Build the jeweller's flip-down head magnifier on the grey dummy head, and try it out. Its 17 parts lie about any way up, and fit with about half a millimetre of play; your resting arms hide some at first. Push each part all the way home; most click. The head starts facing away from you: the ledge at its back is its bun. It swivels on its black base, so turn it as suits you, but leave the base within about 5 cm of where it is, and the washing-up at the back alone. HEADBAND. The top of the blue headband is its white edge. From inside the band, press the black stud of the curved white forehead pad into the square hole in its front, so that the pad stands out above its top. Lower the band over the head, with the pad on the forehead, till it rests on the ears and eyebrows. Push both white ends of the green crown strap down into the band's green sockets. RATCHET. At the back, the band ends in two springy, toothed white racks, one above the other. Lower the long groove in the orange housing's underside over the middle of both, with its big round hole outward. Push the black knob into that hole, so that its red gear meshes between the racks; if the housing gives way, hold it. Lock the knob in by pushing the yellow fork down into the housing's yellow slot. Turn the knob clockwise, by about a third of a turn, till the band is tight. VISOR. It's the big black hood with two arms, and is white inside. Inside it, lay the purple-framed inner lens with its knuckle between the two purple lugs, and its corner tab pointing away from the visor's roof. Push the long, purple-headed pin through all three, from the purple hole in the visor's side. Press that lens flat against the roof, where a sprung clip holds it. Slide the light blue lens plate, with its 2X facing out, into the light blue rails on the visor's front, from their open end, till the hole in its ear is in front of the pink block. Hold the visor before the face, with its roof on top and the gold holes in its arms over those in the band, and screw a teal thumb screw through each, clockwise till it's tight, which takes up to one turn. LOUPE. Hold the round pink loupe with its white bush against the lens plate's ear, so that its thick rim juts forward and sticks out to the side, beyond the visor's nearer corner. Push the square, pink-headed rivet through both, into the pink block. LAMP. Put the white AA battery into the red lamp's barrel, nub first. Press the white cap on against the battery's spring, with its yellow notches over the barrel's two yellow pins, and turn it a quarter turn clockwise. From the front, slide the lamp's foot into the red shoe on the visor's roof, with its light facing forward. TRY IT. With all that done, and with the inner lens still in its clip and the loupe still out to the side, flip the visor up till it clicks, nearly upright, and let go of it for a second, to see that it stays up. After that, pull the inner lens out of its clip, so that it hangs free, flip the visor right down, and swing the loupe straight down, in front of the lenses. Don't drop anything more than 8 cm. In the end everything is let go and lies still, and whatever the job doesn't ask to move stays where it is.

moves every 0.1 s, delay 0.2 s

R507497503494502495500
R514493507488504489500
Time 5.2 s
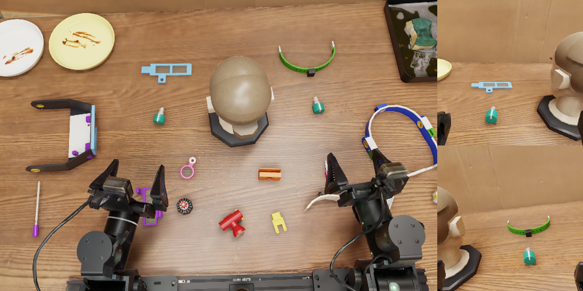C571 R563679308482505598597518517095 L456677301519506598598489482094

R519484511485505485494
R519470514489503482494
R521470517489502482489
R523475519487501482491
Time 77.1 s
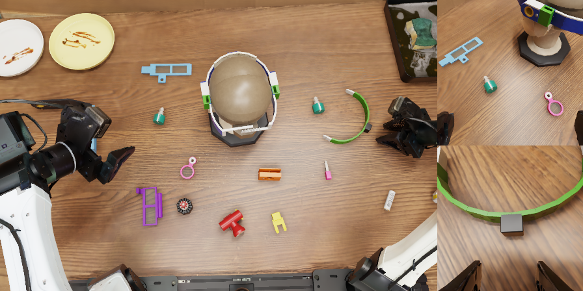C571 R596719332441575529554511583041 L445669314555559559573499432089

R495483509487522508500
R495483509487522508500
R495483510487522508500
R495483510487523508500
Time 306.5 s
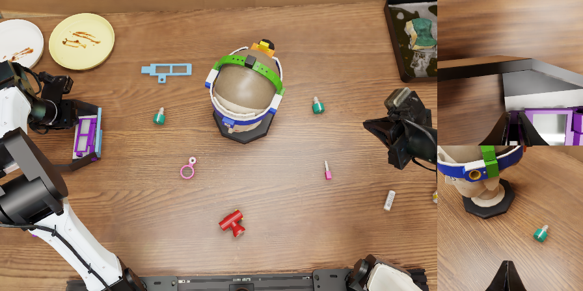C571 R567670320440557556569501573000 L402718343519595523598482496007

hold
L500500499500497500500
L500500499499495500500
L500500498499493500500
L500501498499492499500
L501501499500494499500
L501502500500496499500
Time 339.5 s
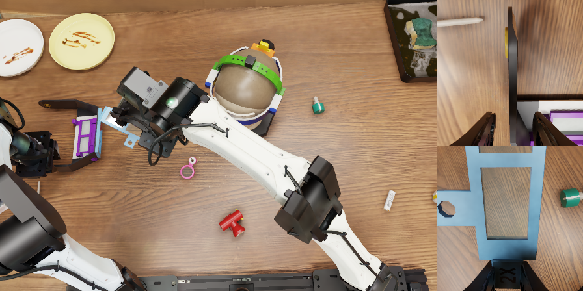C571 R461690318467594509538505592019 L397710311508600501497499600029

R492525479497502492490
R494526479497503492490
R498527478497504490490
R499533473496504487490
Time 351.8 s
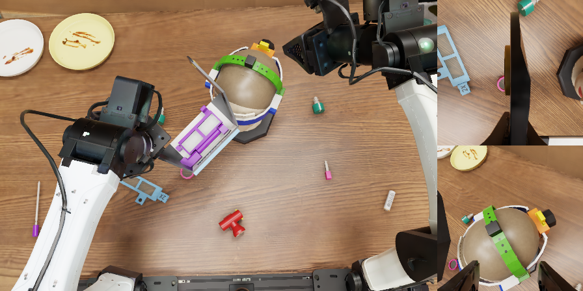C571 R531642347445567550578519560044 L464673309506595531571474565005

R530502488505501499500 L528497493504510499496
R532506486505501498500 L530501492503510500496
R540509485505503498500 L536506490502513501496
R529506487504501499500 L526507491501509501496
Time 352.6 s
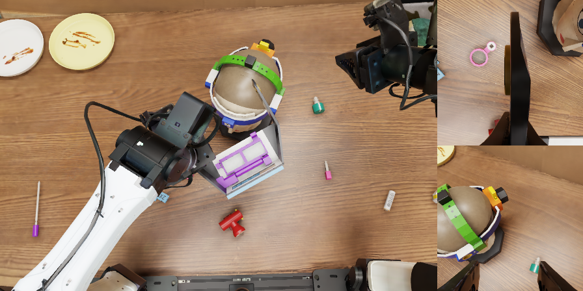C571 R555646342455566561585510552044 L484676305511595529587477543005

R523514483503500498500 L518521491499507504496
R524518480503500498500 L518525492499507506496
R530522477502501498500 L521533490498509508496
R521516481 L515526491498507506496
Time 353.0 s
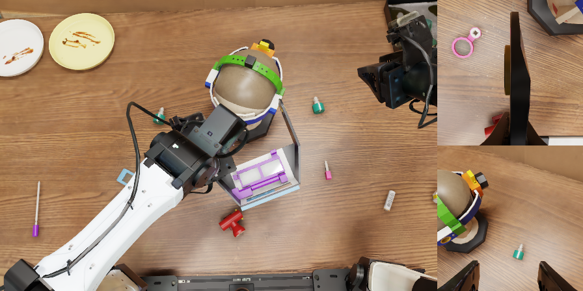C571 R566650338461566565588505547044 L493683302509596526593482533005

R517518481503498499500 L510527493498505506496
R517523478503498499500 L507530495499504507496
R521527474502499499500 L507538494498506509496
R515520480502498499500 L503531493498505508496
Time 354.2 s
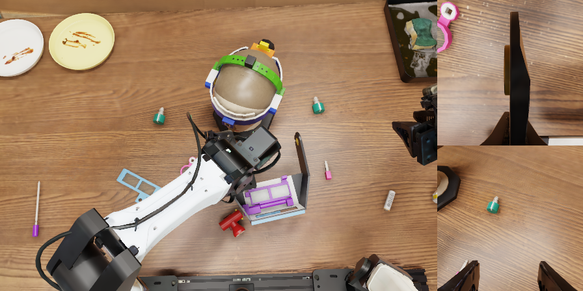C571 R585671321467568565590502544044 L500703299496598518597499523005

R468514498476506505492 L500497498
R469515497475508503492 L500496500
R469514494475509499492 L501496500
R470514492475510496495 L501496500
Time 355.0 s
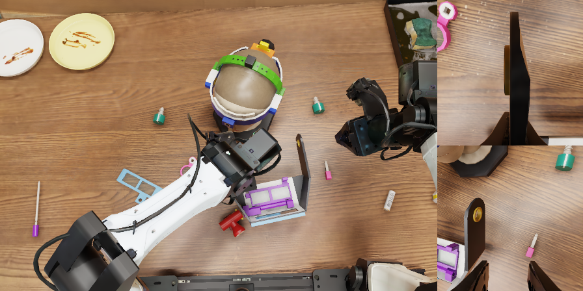C571 R558680315466591523590525536029 L500703299497598519598499521005

R478507484485511482500
R483506487488511481500
R490504490492510484500
R496509495496509488500
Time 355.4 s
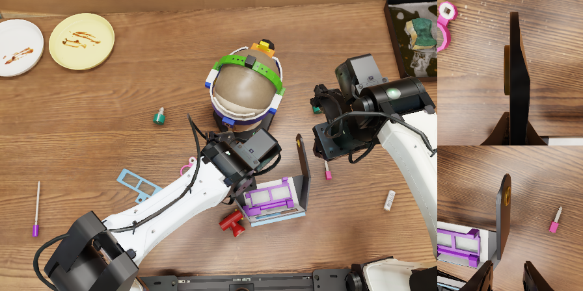C571 R548682309479598505594518530024 L500703299497598519598499521005

R500512498498508491500
R501514497498506493500
R502516496497504494500
R502517495497503495500
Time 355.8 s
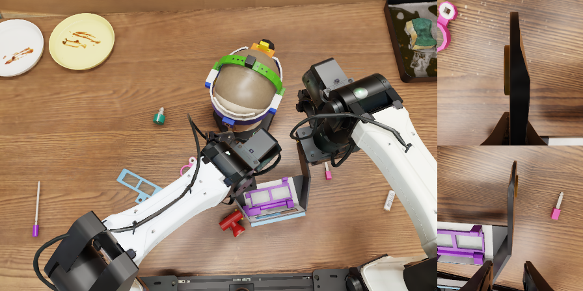C571 R544683306494600500597506524024 L500703299497598519598499521005

R502519493496503495500
R502519492496502496500
R501519492496502496500
R502516493496502497500
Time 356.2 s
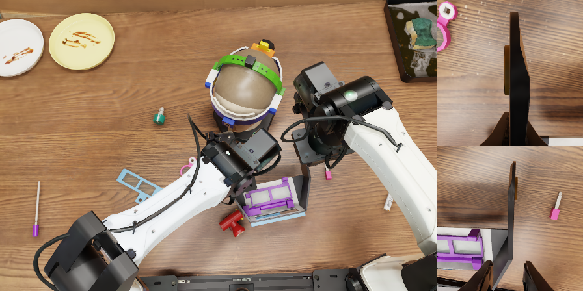C571 R543685306497600500597502522024 L500703299497598519598499521005

R503513494496502497500
R504512495497502497500
R504511495497502498500
R503511495497501498500
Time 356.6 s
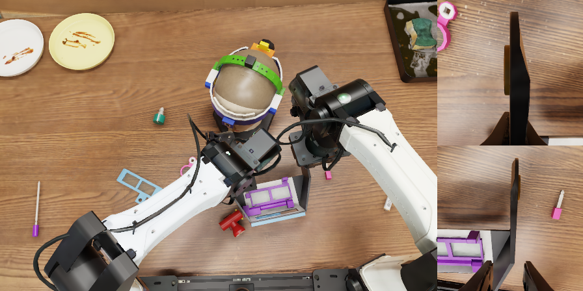C571 R542687306499600500598501522024 L500703299497598519598499521005

R504511494497501498500
R503508496497501499500
R502505498
R501502499
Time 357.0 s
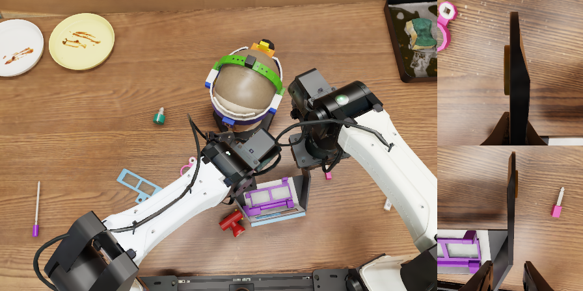C571 R543689305500600498598500521024 L500703299497598519598499521005

hold
hold
hold
R500508499
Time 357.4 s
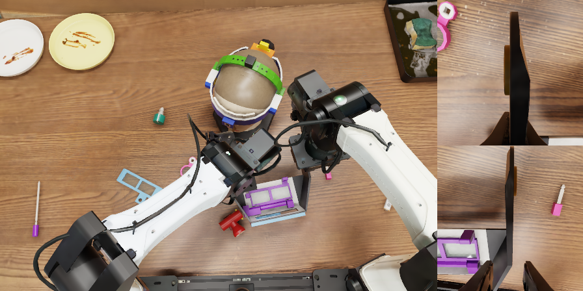C571 R543689304501600497598500521024 L500703299497598519598499521005

R499514499498500500500
R500516497
R500514498
R500512498498500499500
R499510499
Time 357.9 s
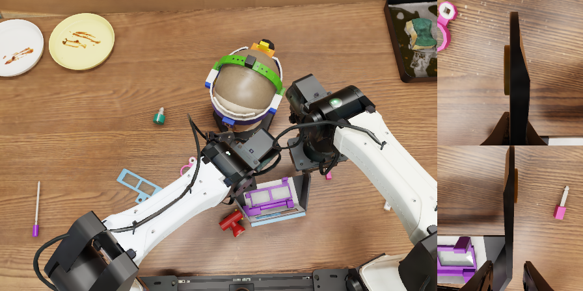C571 R543694304501600496598500521024 L500703299497598519598499521005

R499509499
R500509499498500500500
R500508499
R500507499
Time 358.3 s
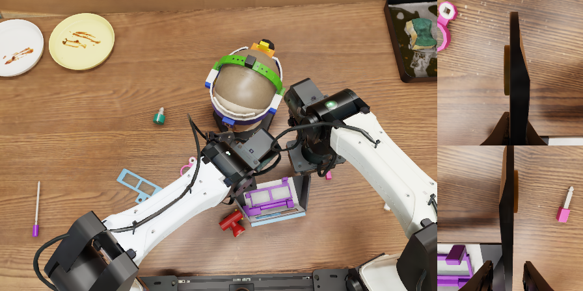C571 R543697304502600495598499520024 L500703299497598519598499521005

R500504499
hold
hold
hold
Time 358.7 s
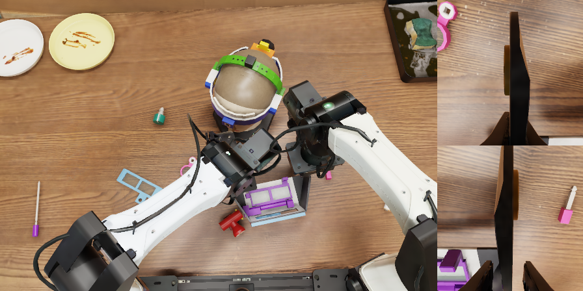C571 R544699304502600494598499520024 L500703299497598519598499521005

R499500500499500500486
R499500499499500500486
R499500500500500500494
hold
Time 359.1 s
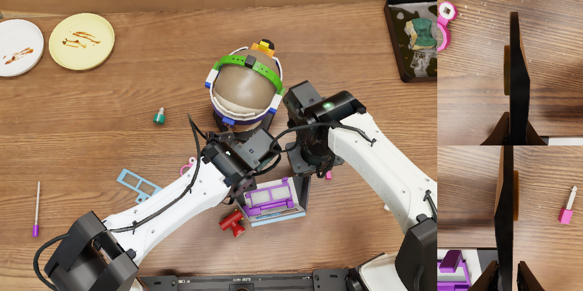C571 R544700304503600493598499520013 L500703299497598519598499521005

hold
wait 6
R499499500500500501491
R499499500500500501491
hold
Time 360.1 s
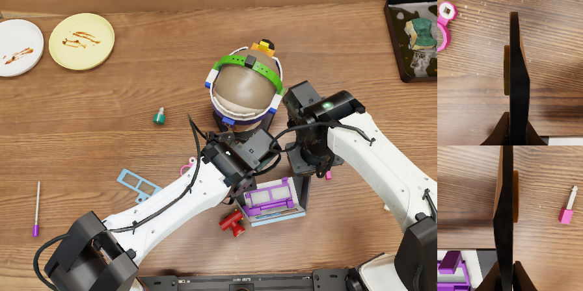C571 R544700304503600493598499520008 L500703299497598519598499521005

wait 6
L500500500500500500514
L500500500500500500514
L500500500500500500510
hold
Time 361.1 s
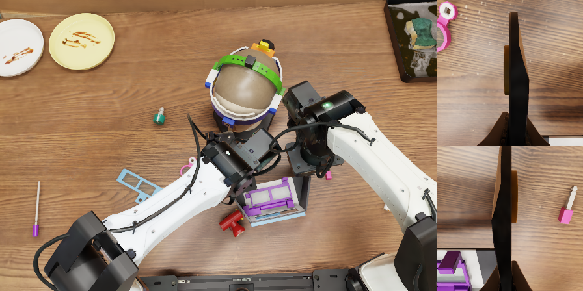C571 R544700304503600493598499520005 L500703299497598519598499521007

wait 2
L500495499
L500489498
L501476495
L502465494
L503473497
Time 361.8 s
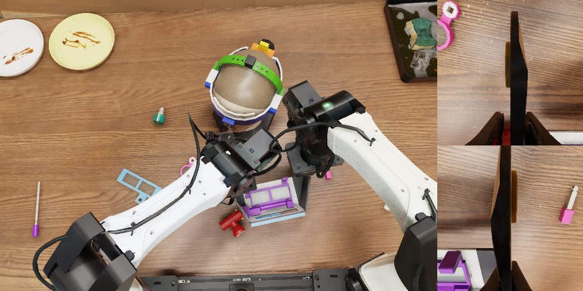C571 R544700303502600493598499520005 L500702298497598518598499521017

L503486500
hold
L499502498
L499502499
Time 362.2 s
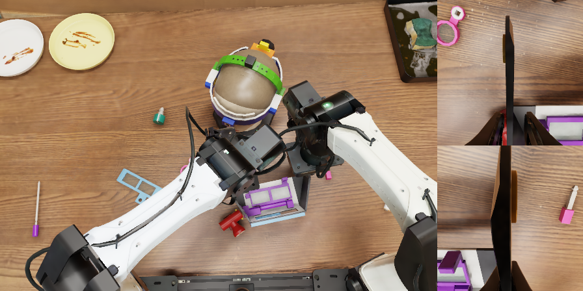C571 R544700303502600493598499520005 L501692297498598520598497521017

L499502499
hold
hold
hold
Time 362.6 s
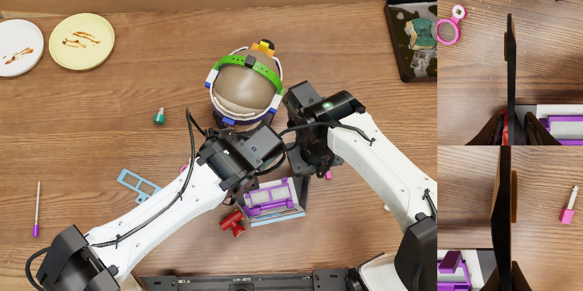C571 R544700303502600493598499520005 L500693297498598520598498521017

hold
L487492508497501501500
L474482516493502501500
L466487523492503498500
L465497524492505496500
L464506518490507496500
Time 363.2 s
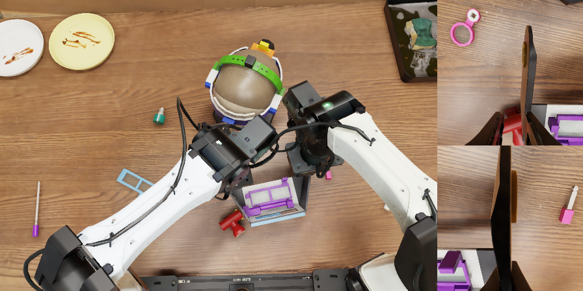C571 R544700303502600493598499520005 L497690298496599517598501522017

L476506510492508496500
L475508508492508495506
L471510507492508494506
L463512509491507493500
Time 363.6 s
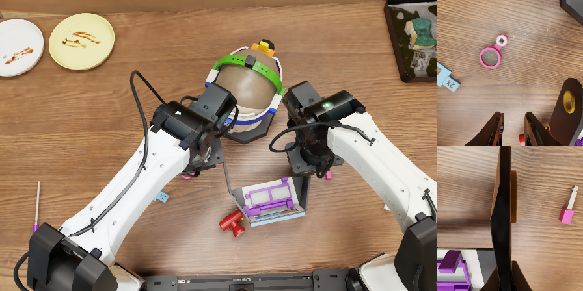C571 R544700303502600493598499520005 L484688306499599510598499522019

L473512504493507494500
L474515500493508493500
L469518498493508492500
L461519500493507490500
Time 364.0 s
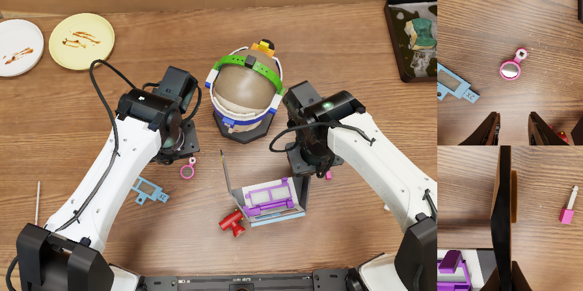C571 R544700303502600493598499520005 L473689311504600506598495520023

L473516499495506492500
L475516497497507490500
L472518495497507489500
L463518495498507487500
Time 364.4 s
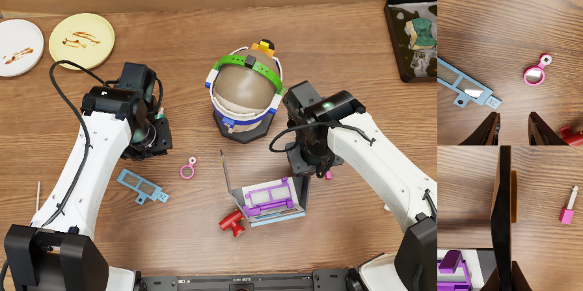C571 R544700303502600493598499520005 L462691312511599503598489519023

L475515495499507490500
L477515494501507489500
L473516492502507488500
L465517490503506486500
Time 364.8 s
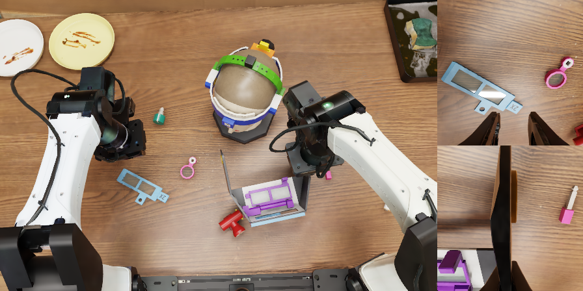C571 R544700303502600493598499520005 L450694313519598503597481517023

L477515491503506489500
L479515490506507489506
L476514488508506488506
L468515486510504487500
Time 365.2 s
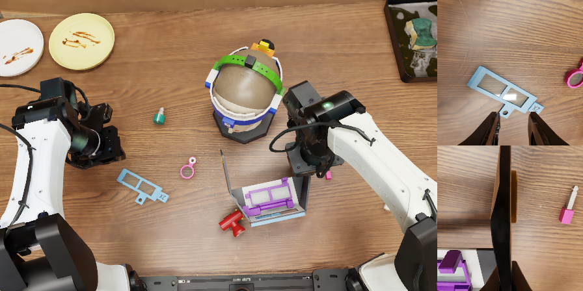C571 R544700303502600493598499520005 L439696311527596506595473515024

L479511489508505490500
L482511488510506490500
L478513485513505490500
L471514482515503490500
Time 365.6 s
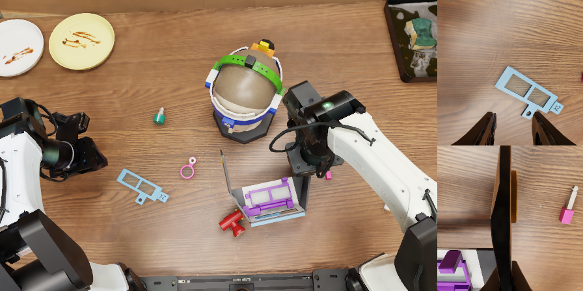C571 R544700303502600493598499520005 L428698308533593514593465512028

L483511486512504492500
L485510486514505494500
L481511484517503494500
L478511481518502495500
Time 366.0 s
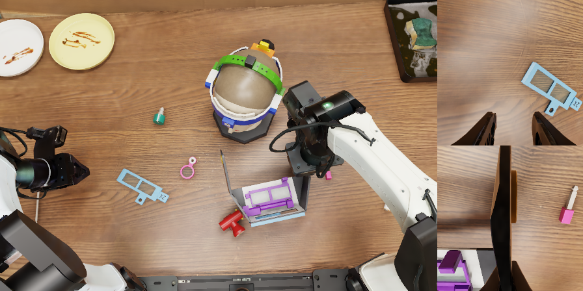C571 R543700303502600493598499520005 L417701303537590524591460509028

L478511478520502497500
L479510477522502498500
L483509480520502499500
L484508480521501502506
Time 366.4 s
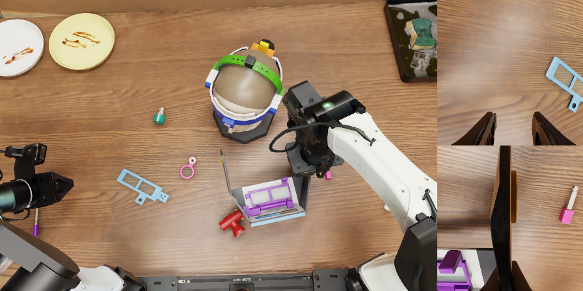C571 R543700303502600493598499520005 L407703296536585539591459505028

L484508478522500504506
L488506481519500503500
L488506480520500506500
L487507477522499508500
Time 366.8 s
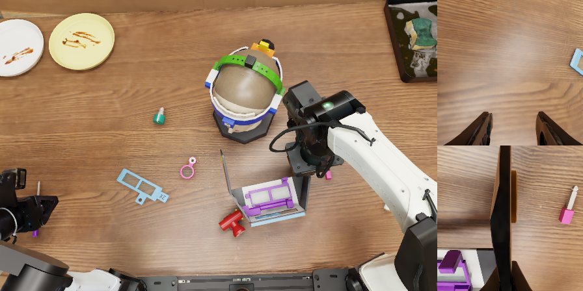C571 R543700304502600493598499520005 L398705287531579553593463502034

L492506481518499506500
L493506481518498509500
L490506478520496512500
L495504482516497509500
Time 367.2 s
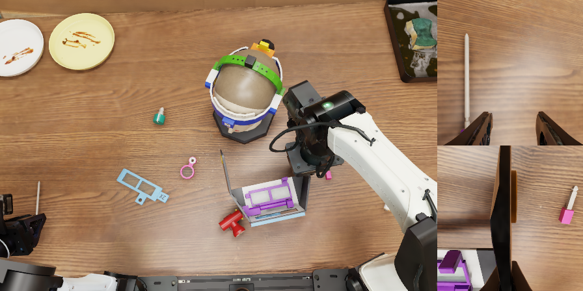C571 R543700304502600493598499520005 L392708279522573565596471501034

L496505484515497510500
L497505485515497512500
L498506482515496511500
L500507486513497510500
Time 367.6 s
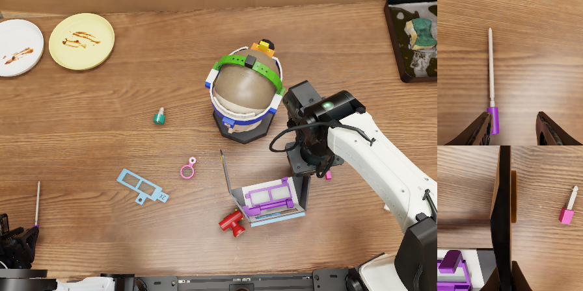C571 R543700304502600493598499520005 L388709272509567573598482504034

L502507491512498509500
L504506494510498507500
L505506495509497505500
L504505496509497505500
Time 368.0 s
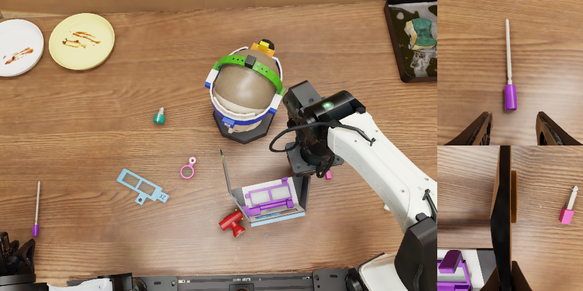C571 R543700304502600493598499520005 L385712266500563578599491507034

L505505497509497504500
L505505497508498504500
L505504497508497504500
L505503499508498503500
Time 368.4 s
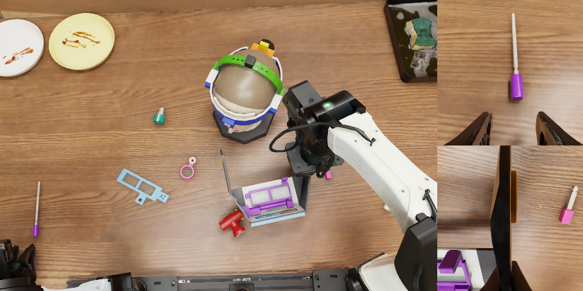C571 R543700304502600493598499520005 L385714263495560580600497509034

L507501501507498501500
L507500503507499501500
L506499503506498500500
L506499503506498500500
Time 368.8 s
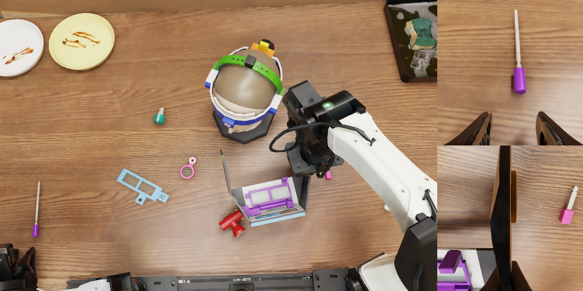C571 R543700304502600493598499520005 L385715262493559581600500509034

L506499503506498500500
L505499502505499500500
L502499502503499501500
hold
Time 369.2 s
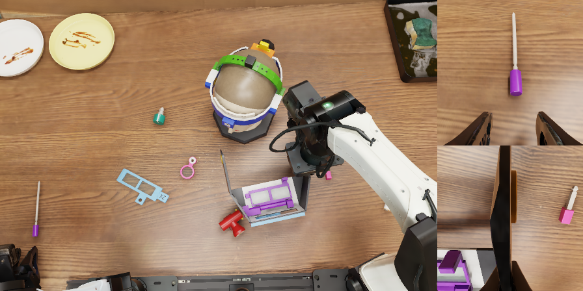C571 R543700304502600493598499520005 L386715262492556582599499510034

hold
hold
hold
hold
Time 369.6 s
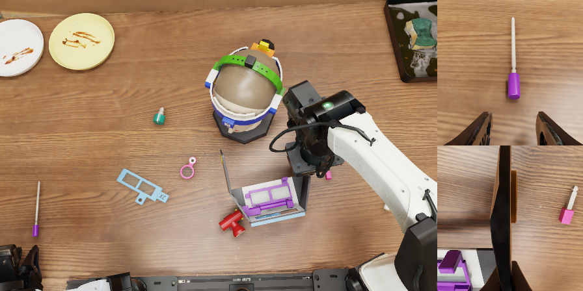C571 R543700304502600493598499520005 L386715263491554584599500511034

L500505507
L499508513500500499500
L501508517501500497500
L503507518501500495500
L504507516502500495500
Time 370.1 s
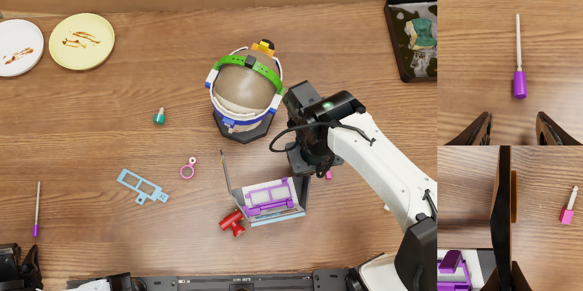C571 R543700304502600493598499520005 L385717264488555583599504511034

L504506514501499494500
L504506513501499495500
L504506512501500495500
L504505511501500495500
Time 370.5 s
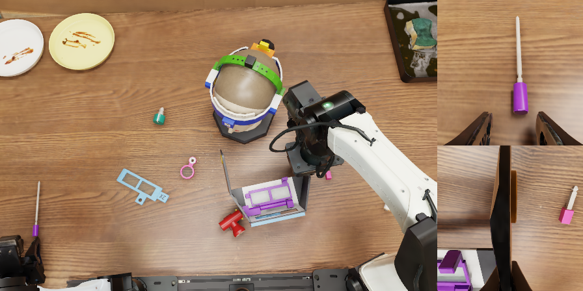C571 R543700304502600493598499520005 L384719268488554583599504511034

L503505511501500495500
L504504509501500496500
L504503507501500496500
L504502505500501496500
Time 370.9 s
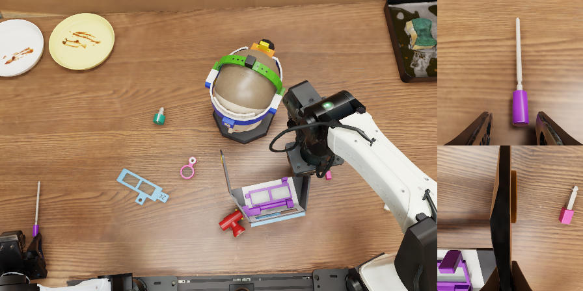C571 R543700304502600493598499520005 L384720270488554583599503512034

L503502504500501497500
L502502504
L502502504
L502501503
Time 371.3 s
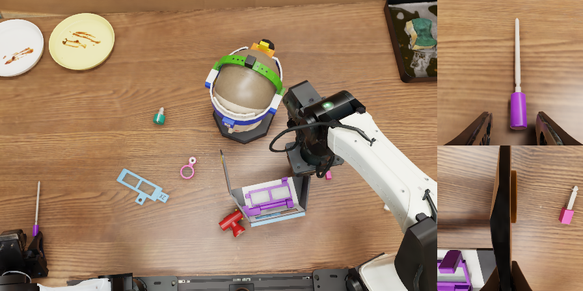C571 R543700304502600493598499520005 L385721271489554584599502512034

hold
hold
hold
hold
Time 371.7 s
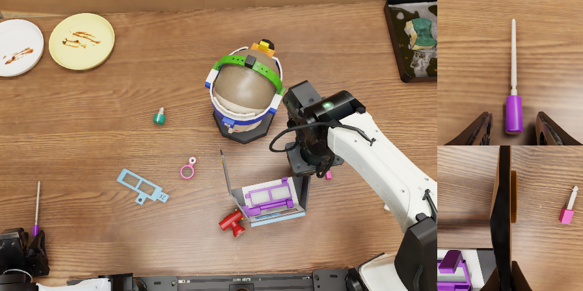C571 R543700304502600493598499520005 L385721272490554584599500512034

L499500500500500500466
L499500500500500500466
L499500500500500500489
L498500500500500501490
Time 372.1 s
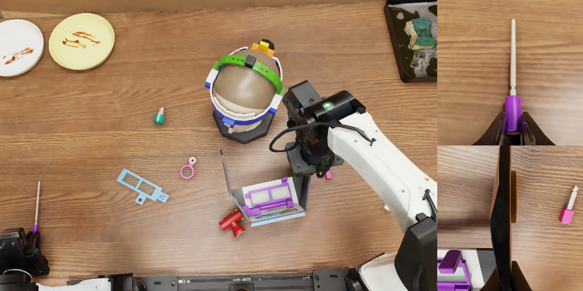C571 R543700304502600493598499520005 L385721272490554584599500512012

L498500500500500501490
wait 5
R513498507498497501496 L503487506499502499490
R525497514497494502496 L507474512499504499490
R531497519496493503496 L507465514499505500490
R532501515494490503496 L508467519499507503490
R531505511492488504496 L514476524498508501490
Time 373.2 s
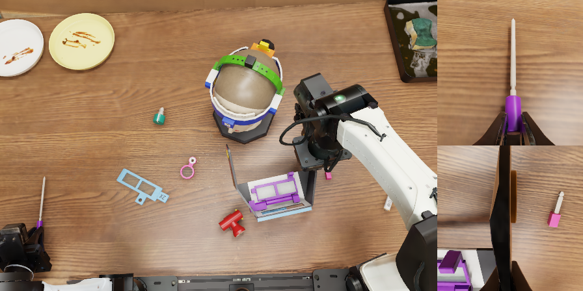C571 R548697307500600494598501521005 L389718275496554584600495508011

R532505510492488505496 L522482528497510499490
R522505508494490504496 L517487520498506498490
R522505506495490505496 L520488518497506498490
R525505504494490506496 L525488518497507497490
